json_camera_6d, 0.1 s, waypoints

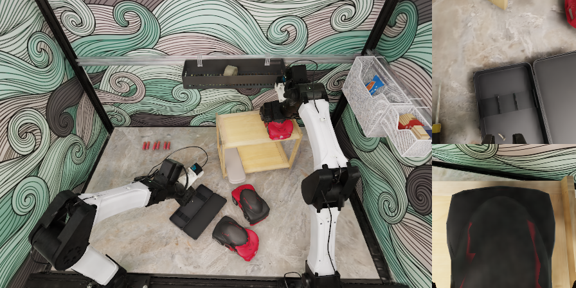R 234 -109 851, -6 10 99, 99 -13 7, 94. L -90 184 884, 47 22 86, 67 55 -50, 15. Camera 859, -4 -66 -75
{"right": {"position": [0.234, -0.109, 0.851], "rotation": [-0.139, -0.986, 0.089, 0.989, -0.133, 0.071], "gripper": 0.094}, "left": {"position": [-0.090, 0.184, 0.884], "rotation": [0.578, -0.809, -0.108, 0.669, 0.546, -0.504], "gripper": 0.015}}

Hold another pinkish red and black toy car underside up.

{"right": {"position": [0.238, -0.098, 0.801], "rotation": [-0.129, -0.987, 0.098, 0.989, -0.122, 0.078], "gripper": 0.095}, "left": {"position": [-0.108, 0.179, 0.872], "rotation": [0.563, -0.817, -0.126, 0.669, 0.540, -0.512], "gripper": 0.016}}
